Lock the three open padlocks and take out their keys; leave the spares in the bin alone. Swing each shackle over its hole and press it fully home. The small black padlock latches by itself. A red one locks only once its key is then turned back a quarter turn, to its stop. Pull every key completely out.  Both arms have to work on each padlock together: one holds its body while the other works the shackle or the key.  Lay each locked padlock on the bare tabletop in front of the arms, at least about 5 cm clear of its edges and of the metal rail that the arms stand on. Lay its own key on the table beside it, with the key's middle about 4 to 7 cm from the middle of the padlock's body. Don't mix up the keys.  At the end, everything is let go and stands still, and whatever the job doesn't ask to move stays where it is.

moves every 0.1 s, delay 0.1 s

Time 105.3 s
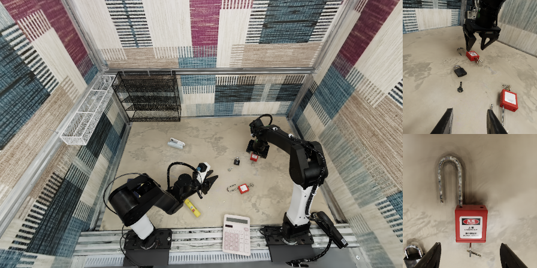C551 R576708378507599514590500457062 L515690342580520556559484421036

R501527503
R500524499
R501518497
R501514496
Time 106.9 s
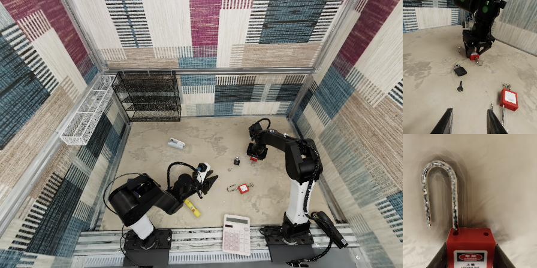C551 R577718380507599513590499457042 L515690342580520556559483421036

R500499500500500500488
R500499500500500500487
R500499500500500500487
R500492496498498500490
R499484492496495500490
R498472492494484501490
R495459494494473502490
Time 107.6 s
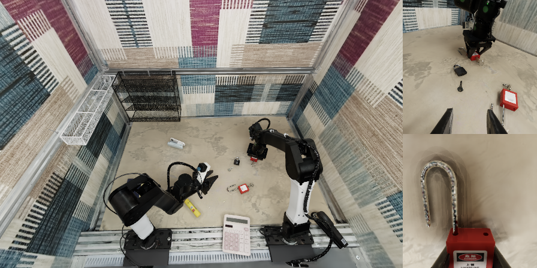C551 R578718379507599511591497460039 L515690342580520556559483421036

R489452497495460505490
R484449497496451507490
R479455491496444509490
R474461487496439511490
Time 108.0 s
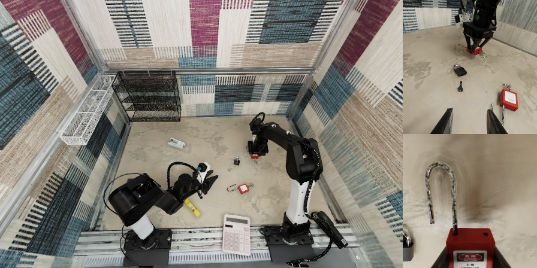C551 R575709379502600505600499494039 L515690342580520556559483421036

R470470483497437513490
R468475482498436514490
R465480482500435516490
R463483482501434517490
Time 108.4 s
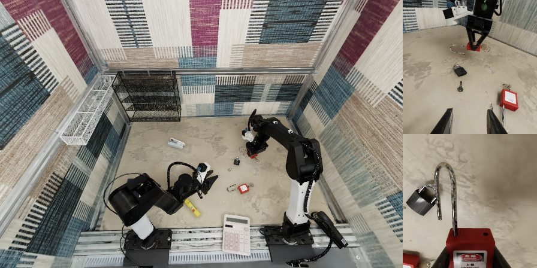C551 R569704376490599498587510549039 L515690342580520556559483421036

R462486482502434519490
R463489481502435520490
R462492479503436522490
R461493478504437523490
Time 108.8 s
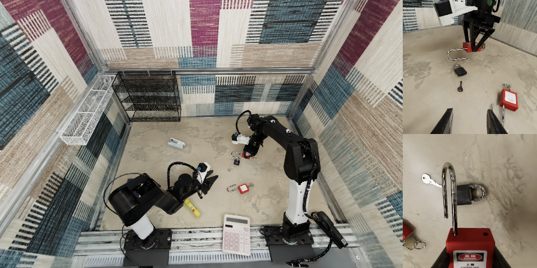C551 R560701373478597491540517590039 L515690342580520556559483421036

R459492477505440525490
R458491478506442526490
R459491478506450524490 L509502506
R461491477505456522490 L518504513
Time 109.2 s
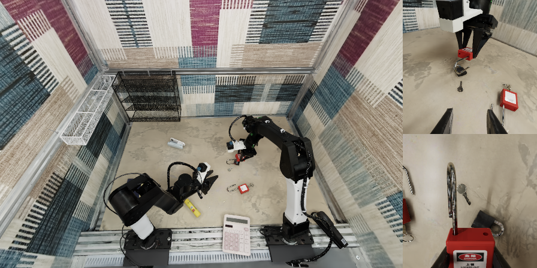C551 R550701369468593482482513597039 L515690342580520556559483421036

R467490479503468518490 L523504516
R472490482501477515490 L523501515
R481491486499486510490 L513498509
R487492489497492507490 L505499504
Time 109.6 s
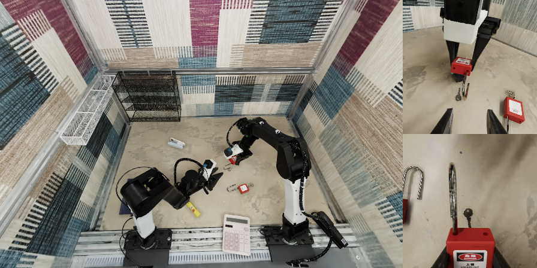C551 R542701366463590477451502587039 L522692347581520555559483421036

R491493491496496505490
R492493492496498505490 L499502499
R492493491495499504490 L499502499
R492492491495499504490 L499502499
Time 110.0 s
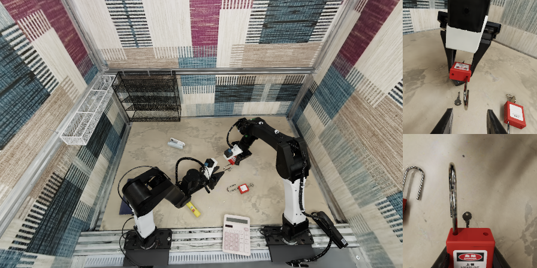C551 R541701365462589476447500585039 L523691348581520556559484421036

R494493492496499503490 L499502499
R495495494497499502490 L499502499
R498498495 L499502499
R499499498 L499502499
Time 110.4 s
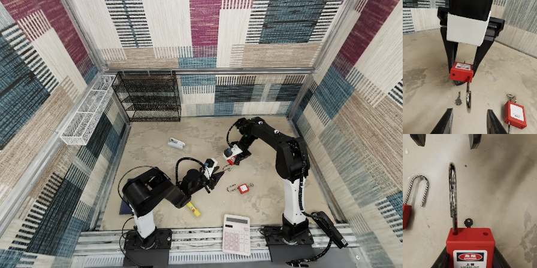C551 R539699363459587473446501584039 L523691348580520556559484421036

hold
hold
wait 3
L504502503501500499500
L509503507502499497500
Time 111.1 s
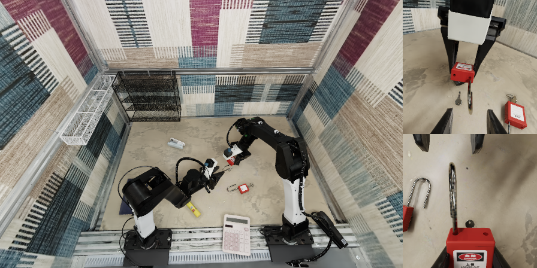C551 R539699363459587472446502584039 L523692348580520556559484421036

L514504510503499497500
L518497513504499496500
L515485513506500494464
L510481510506499494464
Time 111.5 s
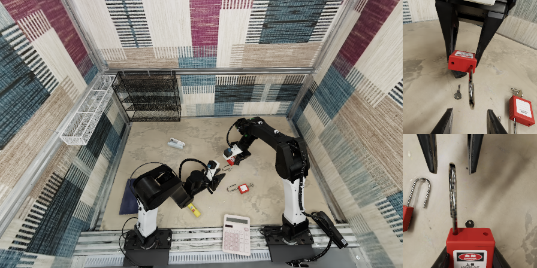C551 R539699363459587472446502584039 L526698349580523556560483422026

L505483507505499495484
L504484507505499495500
L504484507505499495500
L504484507505499495500
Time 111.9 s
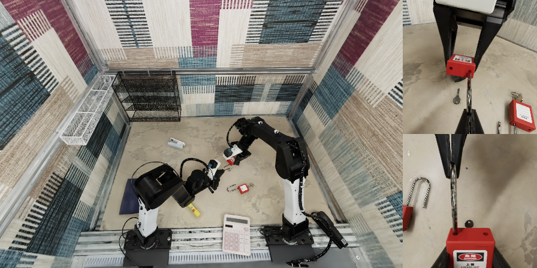C551 R539699363459587472445501584039 L526698349580522556560483422003

L502485503518506505498
L499486499530513515498
L497487498546520526498
L495488498556525534498
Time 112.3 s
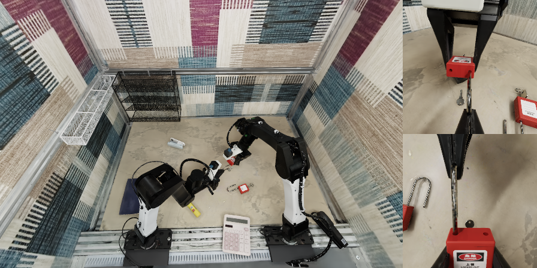C551 R539699363459587472445501583039 L526698350581522555556498417003

R501501501 L496489498562529539498
R502501502 L498489498564531542498
R503501503 L501486498563531542498
R502501503 L503484497562530541498
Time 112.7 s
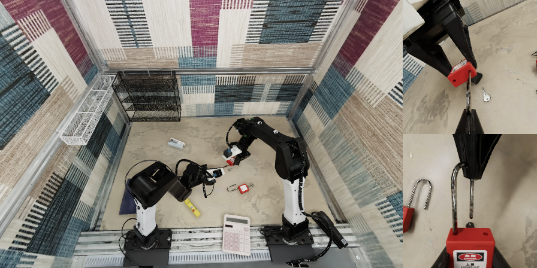C551 R538699362459587471444501583039 L523696353584524548526559424003

R502502502 L504484496552526533498
R502502503 L506484496542522526498
R502502503 L510490496527517517498
R501501503 L513494497516512510498
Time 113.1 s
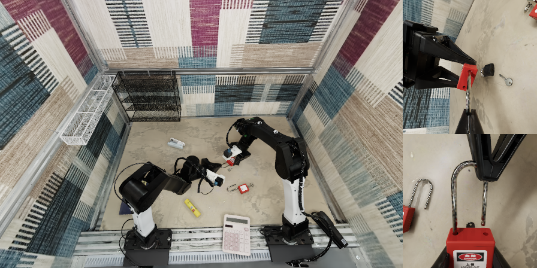C551 R538699362460587471444502583039 L523693355585530544489591460003

R496499499499501502490 L515497497509509505498
R492497496498501503490 L516500497505508503498
R490496493497501504490 L517500497505508503498
R488494492496500505490 L515499496505508504498
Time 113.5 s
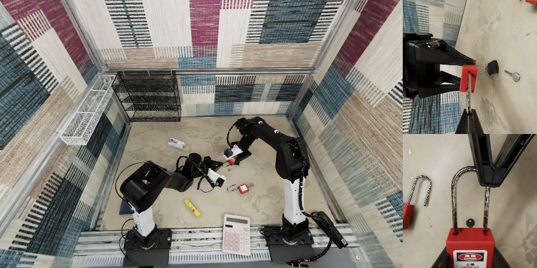C551 R539699363460587472445502583039 L525693357585531543481593470003

R485492488495500507490 L515499495506508504498
R482491485494499507490 L515499494506508505498
R480490484494499508490 L516500495506508505498
R478490482494498508490 L517500495506508505498
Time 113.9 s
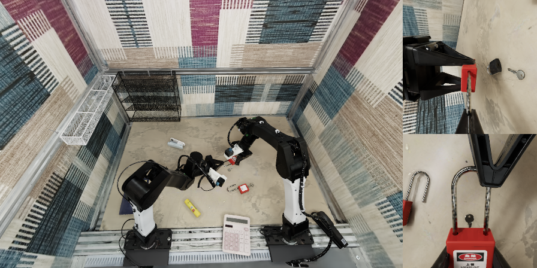C551 R541699364460588473446501584039 L526693359584532543476594478003

R478489483494498509490 L516499494505507504498
R479490483494498509490 L514497493504507503498
R480489484494498509490 L511496492501505500498
R479488483494498510490 L511497492498504498498
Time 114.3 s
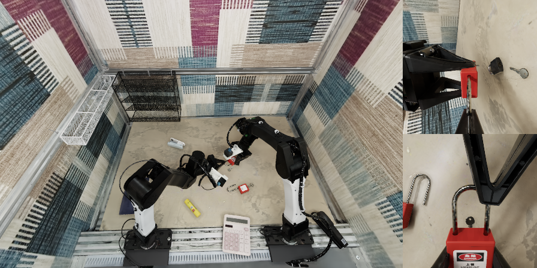C551 R540699364460588473446502584039 L528693360584533543472594483003

R479488483494498510490 L511497491495503496498
R479488483494498510490 L511498491494503495498
R479488483494498510490 L510499491493503495498
R479488483494498510490 L510501490493503496498
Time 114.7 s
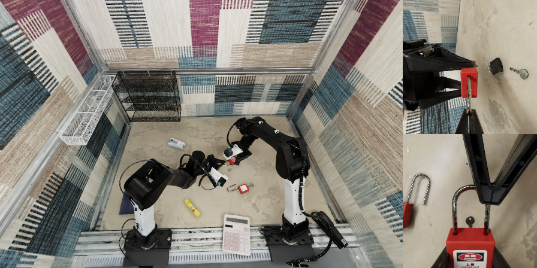C551 R540699364460588473446502584039 L528693360584533543473594481003

R487494490497498506490 L509499489496505498498
R496500498500499502490 L507497488499506499498
R496499498 L507497488500506500514
R495499497 L507497488499506500514
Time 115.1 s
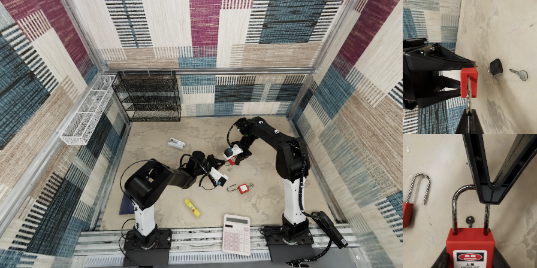C551 R540699364460588473447502585039 L528694360584533543474594479004

R495499497 L507497488499506499511
R496498494499497502490 L504498491498505500500
R497498491498496502490 L502498493498504500500
R498498490498496502490 L502499493498504500500
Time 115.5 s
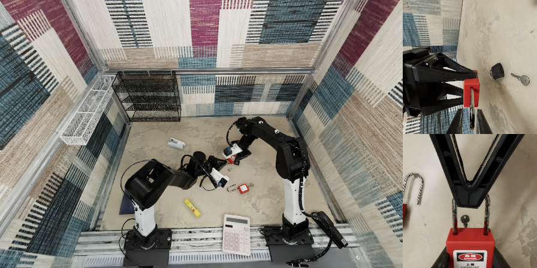C551 R540699366459588476449500586039 L530693359585532541474595481015

R498498490498496502490 L499498493495502499521
R498498491498496502490 L497496494492499497521
R497497497495511499490 L493492495480492490511
R496498502492526496490 L490491494468485483500
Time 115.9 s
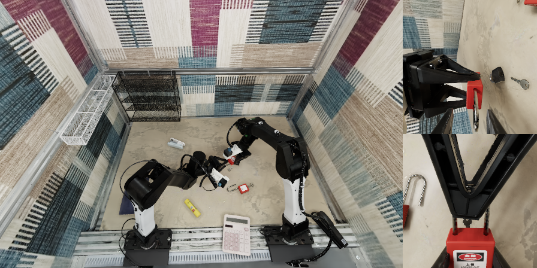C551 R539700364459587474448501586039 L530692357587531539476595479035

R498498504487547492490 L488496493454479477500
R499496507486562488490 L488496494446475471500
R500491510486573485490 L492494497442471467500
R500487514486579484490 L493497499439469465500
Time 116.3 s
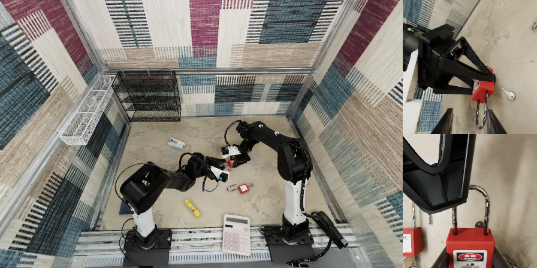C551 R540703361457587474486522597039 L528690356585531542500580440035

R501487516486582483490 L493503499438469466500
R502489516485585482490 L492506500439469468500
R503491515484587481490 L493504500447472472500
R504492514484588480490 L493502500455476476500
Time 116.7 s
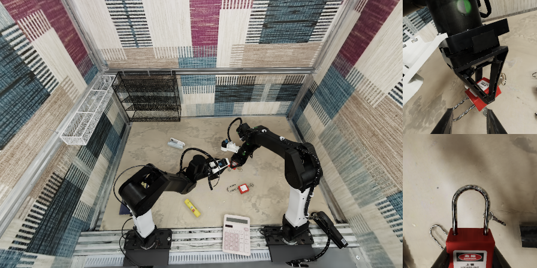C551 R540702359459590485548535580039 L529689355583530547535538414035

R505491514484590480490 L492505500469483484500
R506490513485591479490 L492507500480488492500
R506488513485591479490 L492507500489492497500
R505486515486591479490 L493506499493495499500
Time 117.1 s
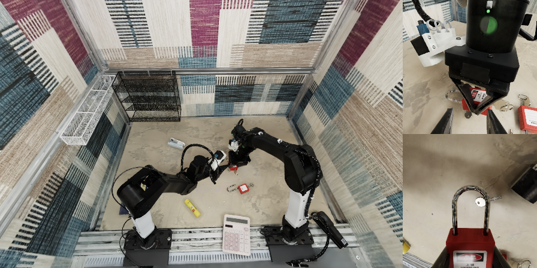C551 R540703357473596490596527507039 L529688355581531550554498416035

R502487519488584480490 L494505499496496500500
R503494518488577481490 L494505499498497501500
R505499514491560484490 L498506502499497502500
R506499512495545487490 L502508504
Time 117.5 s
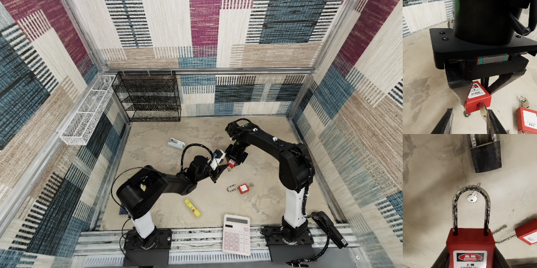C551 R538700360484598490577507437039 L528688356579532552556494417035

R506496510499528491490 L509510507
R505495512503517493490 L515511511
R504496512505509495490 L516511513
R504497512505505496490 L515508512
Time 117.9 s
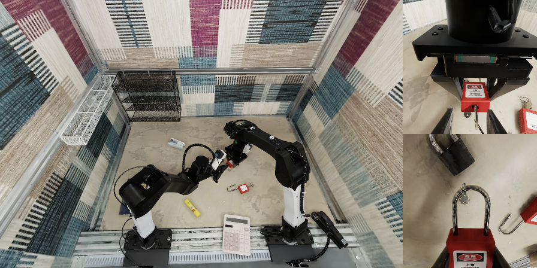C551 R539700359487598487557496418039 L530690357578533552557494418035

R503497513506503496490 L509505508
R503497513506503497490 L507503506
R502498511505502497490 L505504505
R501499508504501498490 L505503505
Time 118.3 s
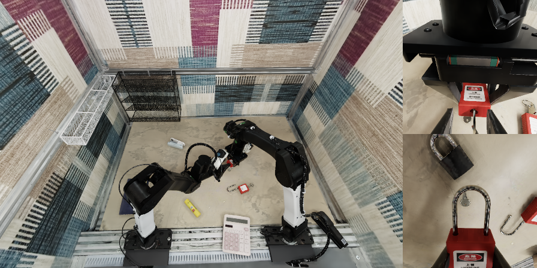C551 R539699360489599489555497416039 L532691358578534553557494418035

R500500506 L505504505
R499500504 L505503505
R499500503 L504503504
L502500502
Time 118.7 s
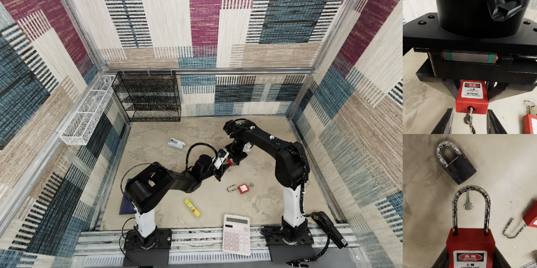C551 R540699362491599492554498416039 L532692359578534553557494418035

L501498501
L501497501
L501497501
L501498501
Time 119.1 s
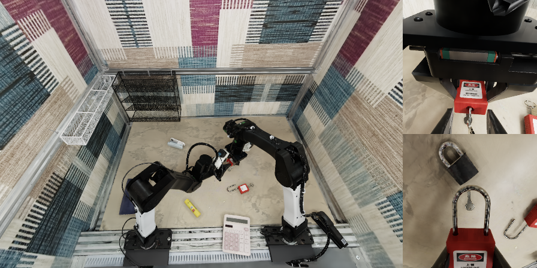C551 R540699362491599492554498416039 L533692359578534553558494418035

hold
hold
hold
hold
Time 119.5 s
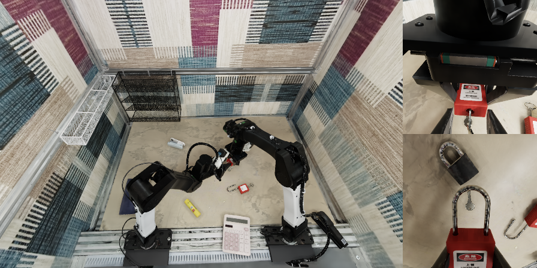C551 R540699362491599492554498416039 L533692359578533553557495418035

L500500500500501500465
L500500500500501500465
L500500500500500500484
hold
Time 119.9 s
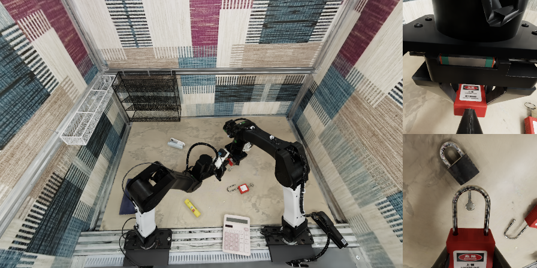C551 R540699362491599492554498416039 L533692359578533553557495418001

hold
hold
L499502500486496491500
L499502500473493482500
L498502502456486471500
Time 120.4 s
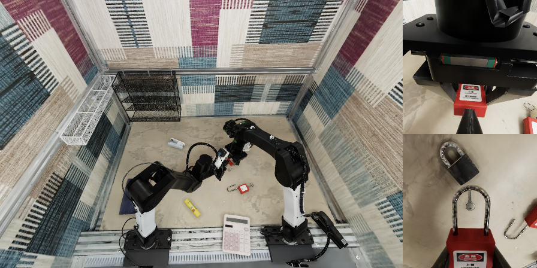C551 R540699362491599492554498416039 L533692359578533553558490420001

L498502502444482464500
L498502502437479459500
L498502502433478457500
L498504501434478457500
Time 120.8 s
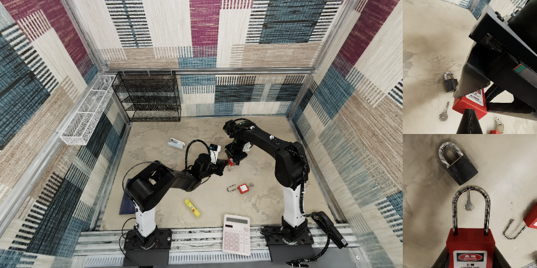C551 R540699362491599492555498416039 L532693360579533551559438449001

L498504501437479459500
L499504499449482466500
L499504499459486473500
L499502499476491484500
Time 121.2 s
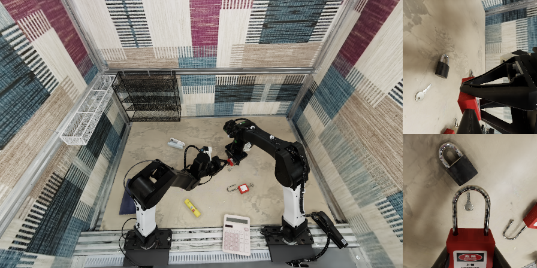C551 R540699362491599492555498416039 L531694361581533549536407504001

L499501499488496492500
R502501502501501499490 L499500499498499499500
R506502504502501497490 L499499499504501502500
R509503506502501496490 L499499499504501502500
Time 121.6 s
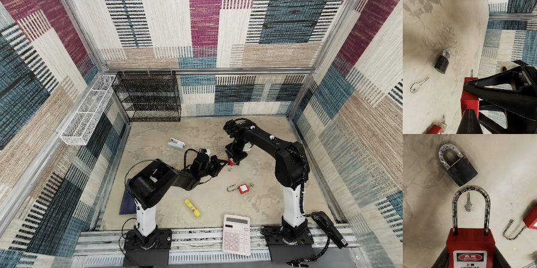C551 R540699362491599492554498416039 L531695361581533549528406518001

R512503507502502496490 L499499499503501502500
R514504508502502495490 L499499499
R515505509502501495490
R515505510502501495490
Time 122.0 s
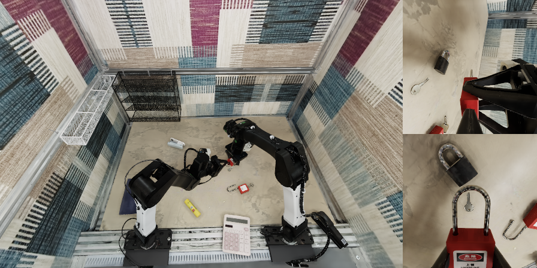C551 R540699362491599492554498416039 L531695361581533549529406515001

R517506511502501495490
R518506511502501496490
R519507512502500496490
R521508513502500497490
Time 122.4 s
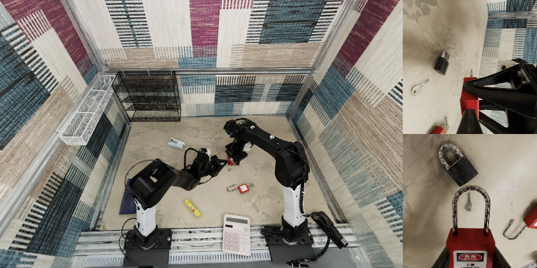C551 R540699362491599492554498416039 L531695361581533549530406515001

R522509514501500497490
R525510515501500497490 L499500498
R526511514500499497490 L499500498
R523510512501498497490 L499500498
